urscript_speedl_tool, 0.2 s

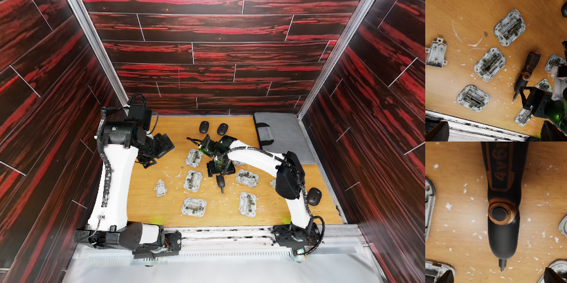R 47 766 376, -1 100 3, 99 0 16, 77. L -179 554 351, 18 93 32, 80 -33 51, 76. Camera 862, 1 80 60, 100 -1 0

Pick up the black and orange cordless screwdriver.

speedl(in_tool([0.003, 0.002, 0.001, 0.00, 0.00, 0.00]), a=5) # right
rq_move(40) # right
speedl(in_tool([0.000, 0.000, 0.000, 0.00, 0.00, 0.00]), a=5) # left
rq_move(39) # left
